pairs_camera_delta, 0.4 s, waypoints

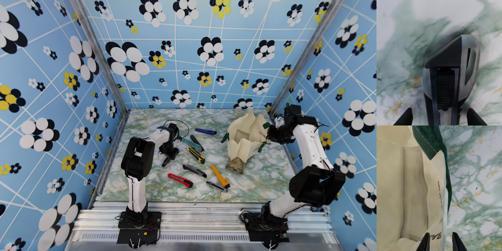R 438 69 825, -5 33 94, 93 36 -8, 23. L -115 193 969, -1 64 77, 81 45 -37, 56. Camera 885, 0 -64 -77

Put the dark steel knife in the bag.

R: position x=+0 y=-5 z=+1 rotation rx=+1.1 ry=+0.5 rz=+0.2 grip=-23 | L: position x=-1 y=+7 z=+2 rotation rx=-0.2 ry=-0.5 rz=-0.3 grip=-1
